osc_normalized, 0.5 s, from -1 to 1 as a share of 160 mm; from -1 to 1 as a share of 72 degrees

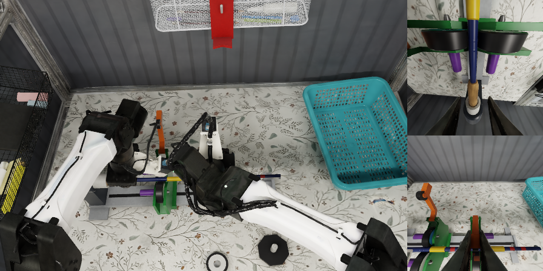R 373 27 225, 82 2 -57, 2 -100 0, 14. L 337 250 166, 5 18 -98, -100 -3 -6, 42. Camera -16 -7 924, 53 7 -85, 2 -100 -7

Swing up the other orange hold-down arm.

[0.516, 0.012, -0.034, 0.000, 0.036, 0.003, 0.76, 0.000, 0.000, 0.000, 0.000, 0.000, 0.000, 0.05]
